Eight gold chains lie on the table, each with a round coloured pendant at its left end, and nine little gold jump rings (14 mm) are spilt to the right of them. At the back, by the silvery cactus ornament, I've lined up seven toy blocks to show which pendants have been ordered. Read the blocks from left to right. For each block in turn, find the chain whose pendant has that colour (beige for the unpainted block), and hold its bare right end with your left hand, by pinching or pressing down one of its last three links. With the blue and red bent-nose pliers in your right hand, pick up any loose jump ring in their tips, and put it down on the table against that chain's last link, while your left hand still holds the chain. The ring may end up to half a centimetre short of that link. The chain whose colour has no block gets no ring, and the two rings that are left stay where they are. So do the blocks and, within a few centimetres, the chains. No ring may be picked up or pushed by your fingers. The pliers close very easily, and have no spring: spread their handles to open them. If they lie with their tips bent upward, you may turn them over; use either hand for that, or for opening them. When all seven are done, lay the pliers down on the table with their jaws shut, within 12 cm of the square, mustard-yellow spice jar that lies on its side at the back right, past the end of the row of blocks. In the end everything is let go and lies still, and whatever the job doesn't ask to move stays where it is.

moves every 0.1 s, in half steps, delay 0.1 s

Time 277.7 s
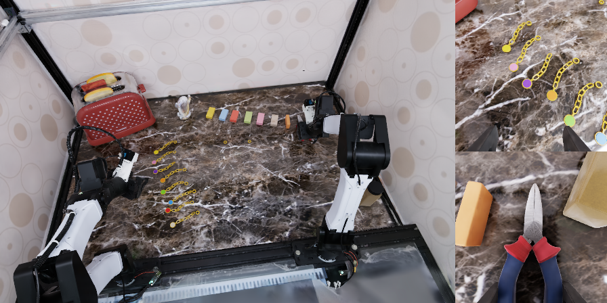C556 R575712418491583555599502513055 L423693358529568568592500461059

R509468495509502495513
R508436501517502494500
R508404503525502493500
R507382505529502493500
R506396481527502493522
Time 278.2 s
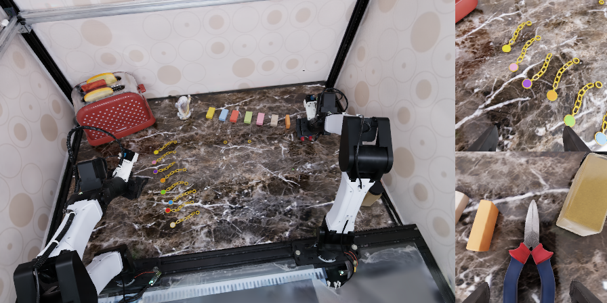C556 R575704419492579561599500513071 L423693358529568568592500461059

R507418457523504493522
R506438434519504494512
R506442430519504494500
R507458455517504494500
R509474477513504493500
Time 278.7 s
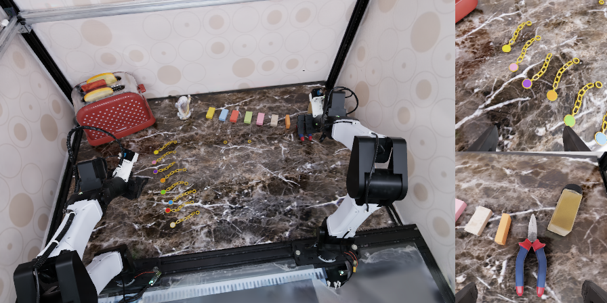C556 R574688411493570571599498513092 L423693358529568568592500461059

R511492493507504495500
R511502493503504494500
R509504491500504496500
R511504491501504494500
R509502491
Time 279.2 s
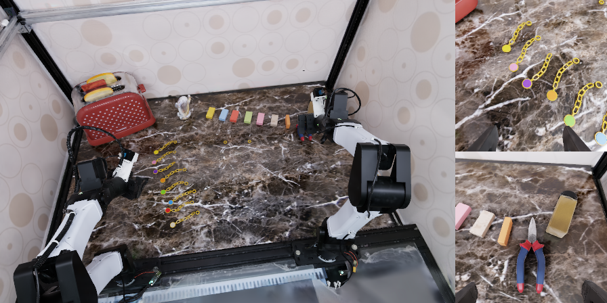C556 R574686410493567573599497512092 L423693358529568568592500461059

R507496495
R504492498
R502490502
R502496500
hold
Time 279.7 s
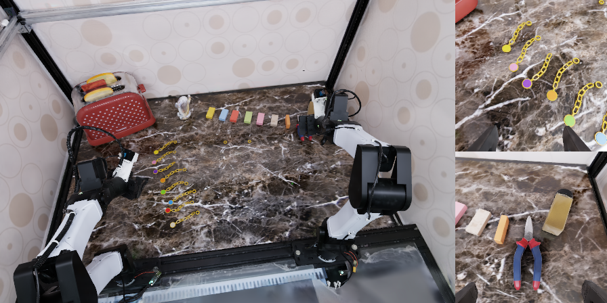C556 R575686409495567574599495511092 L423693358529568568592500461059

hold
hold
hold
hold
hold
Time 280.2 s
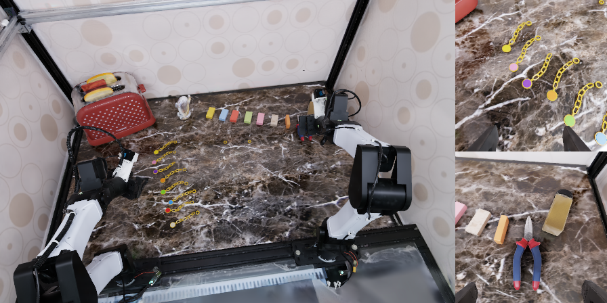C556 R575686410495567574599495511092 L423693358529568568592500461059

hold
hold
hold
hold
hold
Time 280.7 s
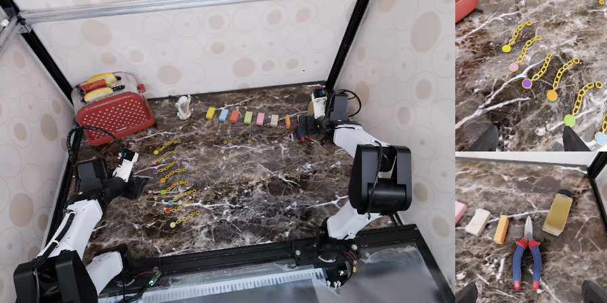C556 R575686409495567574599495511092 L423693358529568568592500461059

hold
hold
hold
hold
hold
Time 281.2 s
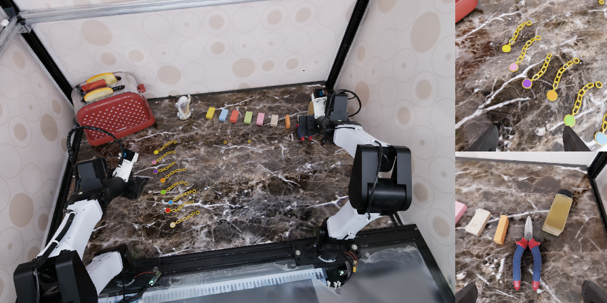C556 R575686409495567574599495511092 L423693358529568568592500461059

done
